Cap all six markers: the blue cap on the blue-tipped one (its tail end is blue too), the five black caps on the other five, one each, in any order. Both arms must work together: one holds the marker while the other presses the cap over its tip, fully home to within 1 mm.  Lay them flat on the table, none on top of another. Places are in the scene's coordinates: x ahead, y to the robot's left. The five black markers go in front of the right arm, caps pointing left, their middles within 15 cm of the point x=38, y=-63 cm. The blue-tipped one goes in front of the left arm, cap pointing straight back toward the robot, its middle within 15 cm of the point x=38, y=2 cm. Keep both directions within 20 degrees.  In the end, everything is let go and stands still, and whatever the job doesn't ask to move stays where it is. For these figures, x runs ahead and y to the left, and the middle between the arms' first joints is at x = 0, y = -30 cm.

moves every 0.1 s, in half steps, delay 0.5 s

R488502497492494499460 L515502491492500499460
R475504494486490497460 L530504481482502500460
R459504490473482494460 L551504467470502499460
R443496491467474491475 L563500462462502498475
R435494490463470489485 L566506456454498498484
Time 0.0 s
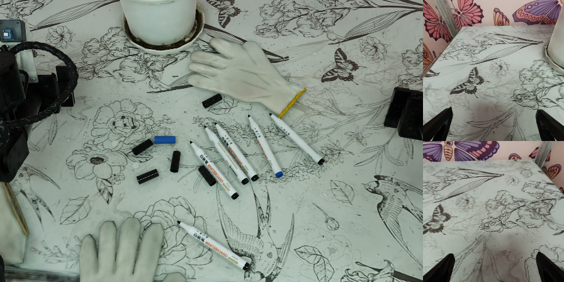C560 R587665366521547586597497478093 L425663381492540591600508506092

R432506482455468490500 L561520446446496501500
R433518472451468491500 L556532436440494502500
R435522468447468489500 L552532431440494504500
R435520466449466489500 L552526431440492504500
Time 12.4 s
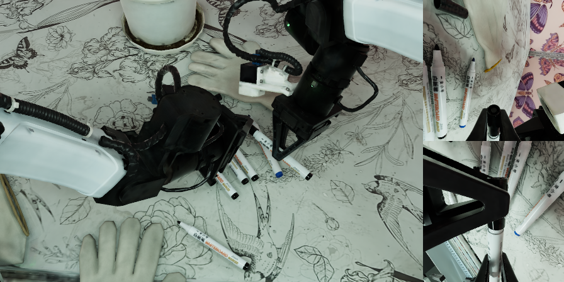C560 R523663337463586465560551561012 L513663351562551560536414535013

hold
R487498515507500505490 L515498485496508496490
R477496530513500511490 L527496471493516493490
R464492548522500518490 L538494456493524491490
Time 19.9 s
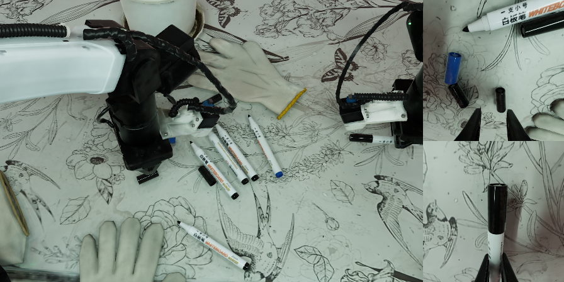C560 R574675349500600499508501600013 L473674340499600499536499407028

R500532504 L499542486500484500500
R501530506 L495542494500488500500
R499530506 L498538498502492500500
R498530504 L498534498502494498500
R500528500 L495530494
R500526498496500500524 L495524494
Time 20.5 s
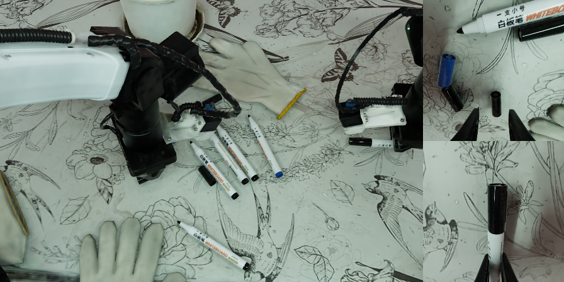C560 R574677348500600500508500600013 L474677338499600499540499408032

R500522498496500500524 L493520495
R500516500496500500519 L493518495
R500512500 L491518495
R500496502 L493516495498494500480
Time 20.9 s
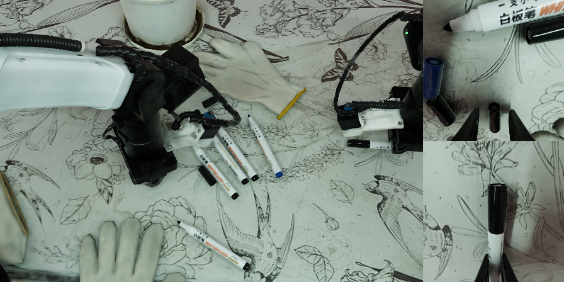C560 R574679349500600501508499600013 L474681338499600499541500409032

R498478504 L493514495498494500480
R495452507496502500500 L493512495498494502477
R491428509498506500500 L491510495498494502487
R469428495498510500500 L491496495498494502488
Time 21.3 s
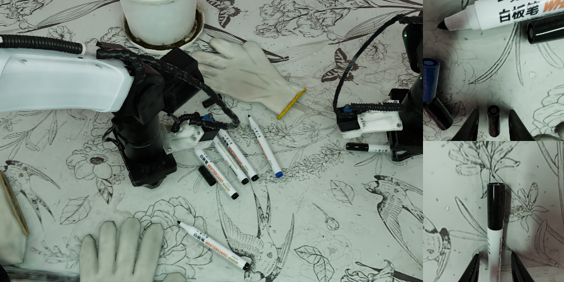C560 R574680349500600501508499600035 L474682338499600499541500409032

R450436477498514500500 L494482497498496500488
R430460458496516500493 L496460496500492498488
R425478453496520500493 L496438498499488494490
R427492451496524498500 L492428497498474484490
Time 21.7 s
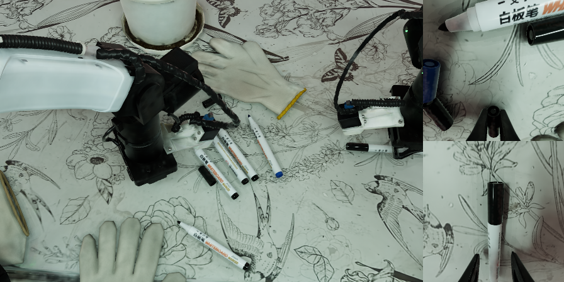C560 R574676350500600499508501600035 L474682338499600499541500409013

R429500448494526499500 L487426493498464476490
R429502452496526498500 L476438484495456470490
R429502454498526498500 L470452477491452469490
R430500456500528498500 L461468466489452469490
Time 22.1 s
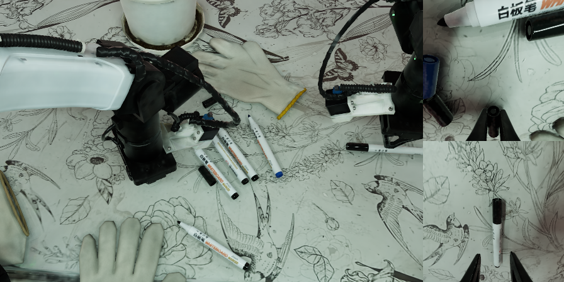C560 R565668347500600501512499599029 L473679337498600498542499409013

R430498458500528498500 L462476463487452467490
R432500460500528500500 L463480465489452467490
R432500460500528498500 L465482469491452465490
R430500458500528498500 L469484471491454465490
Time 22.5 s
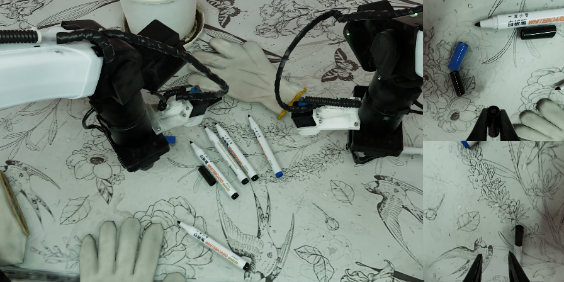C560 R552668338500600499519501598029 L471669337511599500556494417013

R428500461502528500500 L471484475493456465490
R428500461502528500500 L482486482495466468490
R428502465502528500500 L491490485498472474490
R425502467502528500500 L501494492498484480490
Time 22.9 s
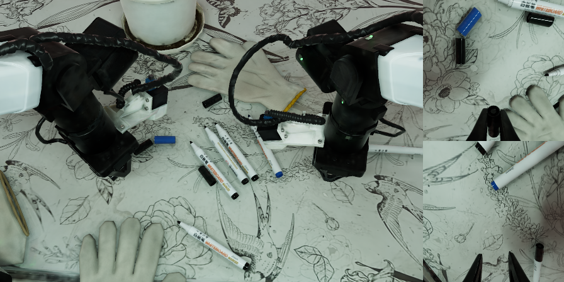C560 R540668331500600498527502596029 L463666332523597499572482432013

R421504471502528500500 L506498495499490486490
R417504474502528500500 L506498499499492490490
R415504474502528500500 L504498500501494490490
R417502472502528500500 L504500502501494492490
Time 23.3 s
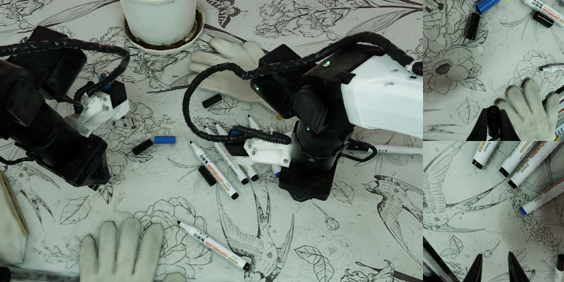C560 R528668323500600498534501594029 L458664328535594502580471447013

R423504475502526500500 L504500502501494492490
R442504481502522498500 L504498502501494494490
R453508486502520498500 L502496502502496496490
R461510490502518498500 L502498502
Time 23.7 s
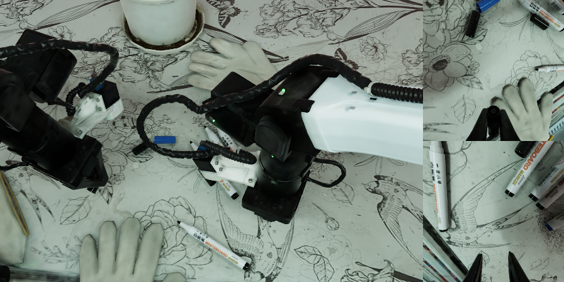C560 R517669316501600498542501591029 L458663328537593502580469449013

R463510491502514498500
R465510493502512498500
R468508497502510500500
R474506500502508500500
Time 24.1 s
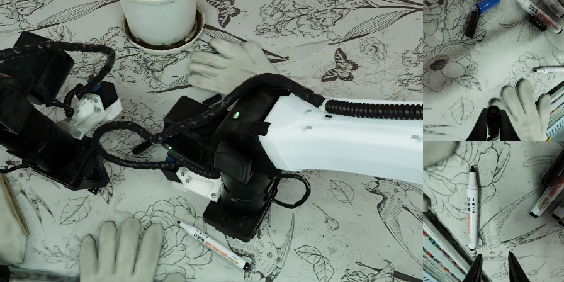C560 R507669312500600499550501587029 L459663328540592503581467451013

R478512502502508500500
R478516504502506500500
R480522504502506500500
R478522504504504502500
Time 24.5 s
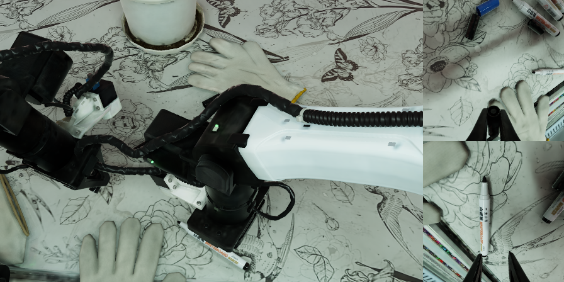C560 R503670309501600498554501584029 L459663328540591503581466452013

R480518506
R484514505
R488514505
R490514503
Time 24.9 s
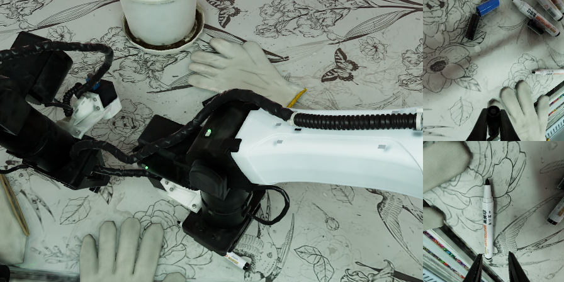C560 R502671309502600498556501583029 L459663328540591503581466452013

R492514503
R492514503
R492512503
R494506505
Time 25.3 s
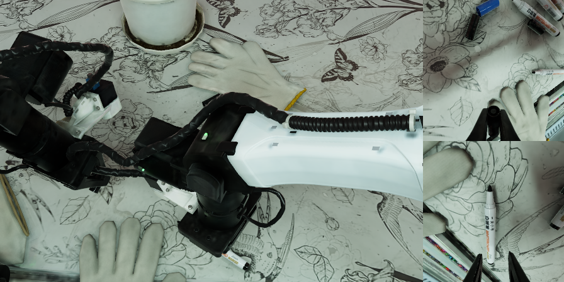C560 R501672309500600499557501582029 L459663328540591503581466452013

R496502504
R496498504
R498498504
hold
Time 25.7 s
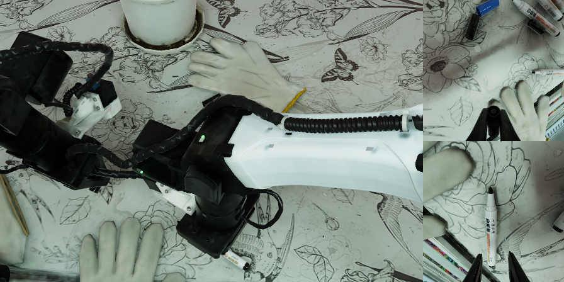C560 R500673309501600498557501582029 L459663328540591503581466452013

hold
hold
hold
R498510496
